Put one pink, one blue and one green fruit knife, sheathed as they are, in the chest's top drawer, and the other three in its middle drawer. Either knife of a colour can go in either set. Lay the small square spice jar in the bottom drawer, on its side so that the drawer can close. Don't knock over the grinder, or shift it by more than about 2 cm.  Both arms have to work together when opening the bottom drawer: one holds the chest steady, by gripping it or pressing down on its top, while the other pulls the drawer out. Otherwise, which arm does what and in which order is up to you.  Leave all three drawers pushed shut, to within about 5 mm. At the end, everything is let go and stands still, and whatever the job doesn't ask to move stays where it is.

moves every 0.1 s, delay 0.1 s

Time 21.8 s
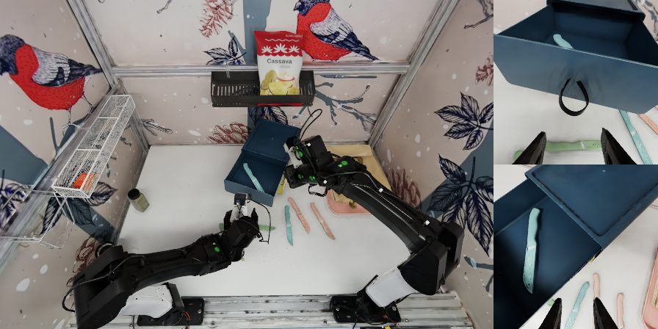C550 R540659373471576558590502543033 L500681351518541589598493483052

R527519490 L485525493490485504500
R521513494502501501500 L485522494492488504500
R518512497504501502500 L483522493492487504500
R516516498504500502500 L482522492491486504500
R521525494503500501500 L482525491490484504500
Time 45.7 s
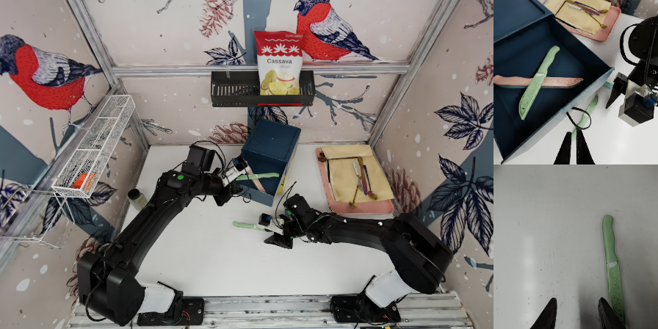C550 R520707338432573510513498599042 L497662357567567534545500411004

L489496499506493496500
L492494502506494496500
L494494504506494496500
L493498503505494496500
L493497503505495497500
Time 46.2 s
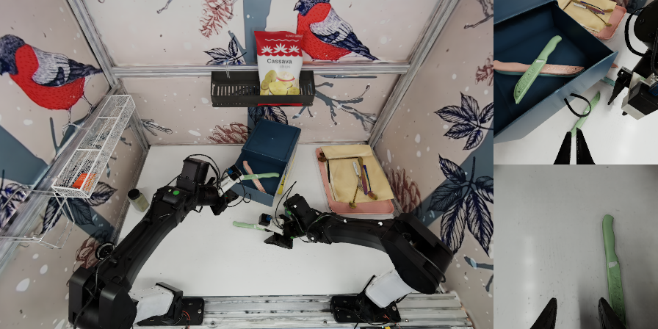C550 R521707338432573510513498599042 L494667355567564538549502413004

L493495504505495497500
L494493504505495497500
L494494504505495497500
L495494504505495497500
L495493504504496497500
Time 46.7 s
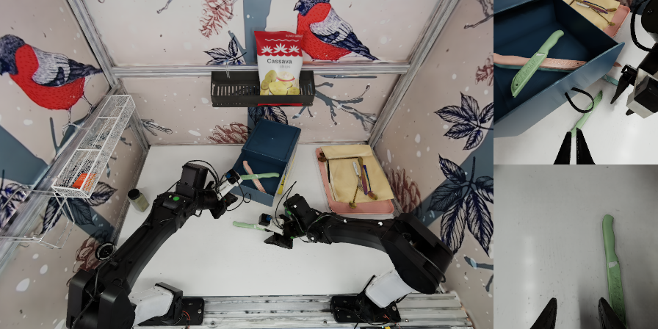C550 R521707338432573510513498599042 L493670354567563541551502414004

L495491504504496498500
L495488504504496498500
L496489503503497498500
L496489502503497498500
L496490502503497498500
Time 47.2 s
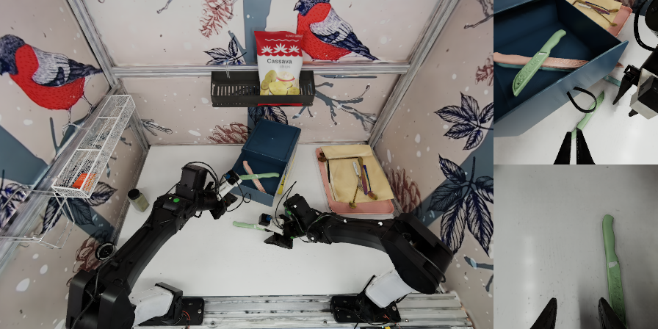C550 R521707338432573510513498599042 L493671355566562542552503414004

L497491502503497498500
L498494501
L499498501
hold
hold
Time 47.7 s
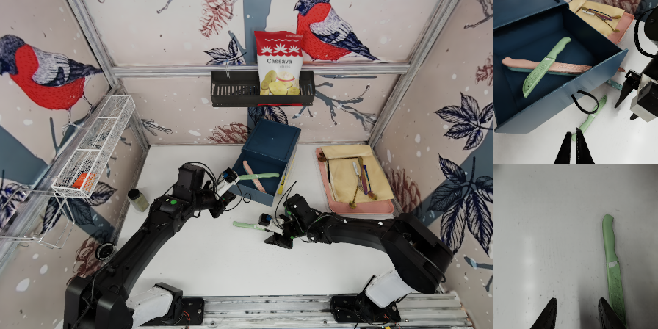C550 R521707338432573510513498599042 L492668356566559546554504416004

hold
L502511510
L505521520
L508522526
L511516526
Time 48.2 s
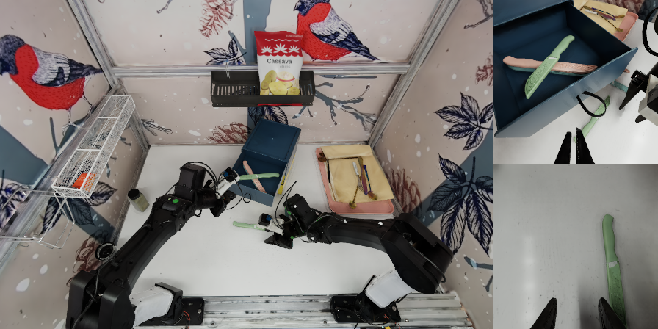C550 R521707338432573510513498599042 L492671359566560546555504416004

L511503524
L511494523503501499500
L515488532504501499500
L519488540504501499500
L517490535503501499500
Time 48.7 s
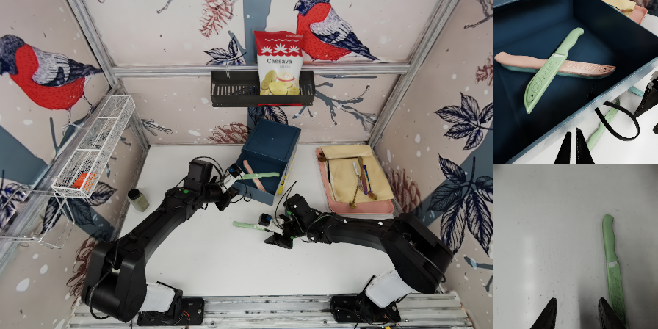C550 R521707338432573510513498599042 L495677367565562544555502416004

L518490538504501499500
L519490539503501499500
L517490534503501499500
L519492536503501499500
L520493537503501499500
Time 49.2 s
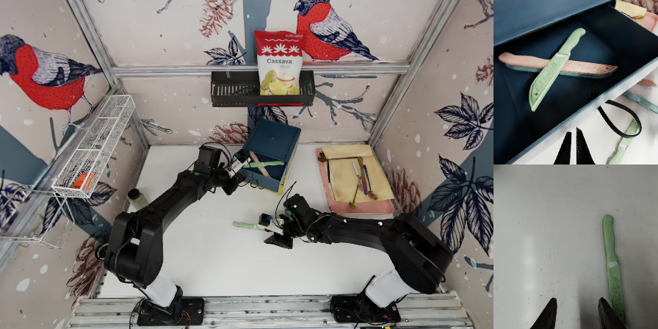C550 R521707338432573510513498599042 L500676381565561545555502417004

L518493533
L519495534
L519495535
L518495532
L516498526
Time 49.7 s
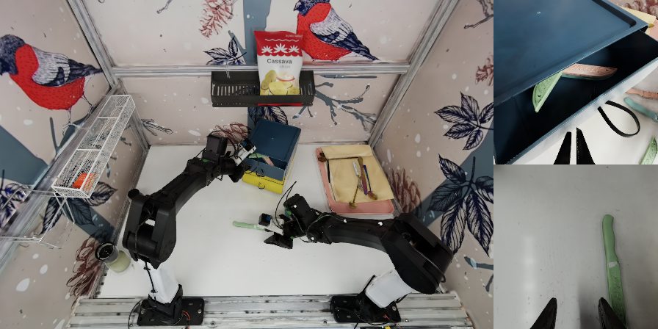C550 R521707338432573510513498599042 L505675395566559546555504417004

L514499519
L512500516
L511500513
L508502506
L507502503
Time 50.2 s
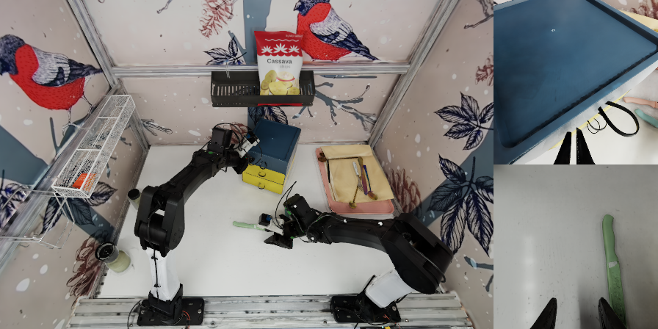C550 R521707338432573510513498599042 L507674402566559547555505417004

L507502502
L507502502
L507502502
L507502502
L500502487499500500500
L493502473501499499500
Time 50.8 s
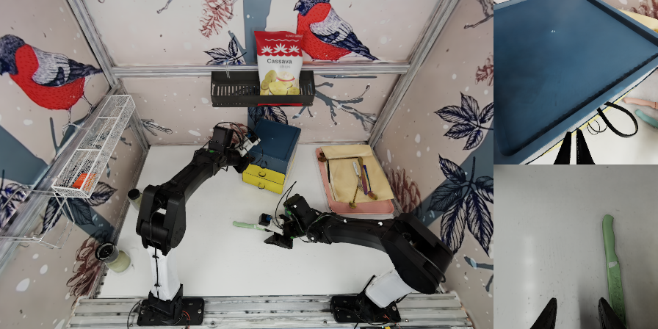C550 R521707338432573510513498599042 L508674403566559546555504417004

L487500474504492496500
L484489482508487492500
L483476497514482488500
L482474504517480486500
L479476506516479486500
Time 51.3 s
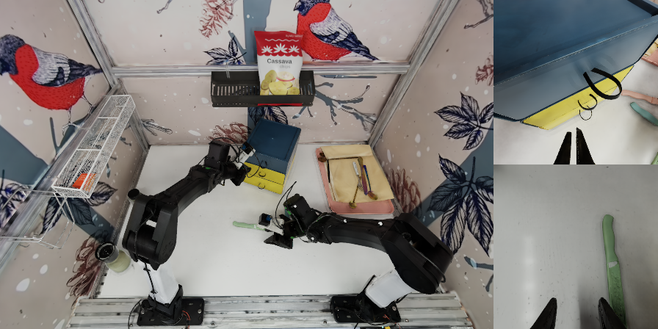C550 R521707338432573510513498599042 L503679394562557554564502423004

L478475507516479486500
R492500512 L479473508516481487540
R486501522 L481473507515483489540
R481500528 L483474506514486490529
R484500525 L486477504512488492509
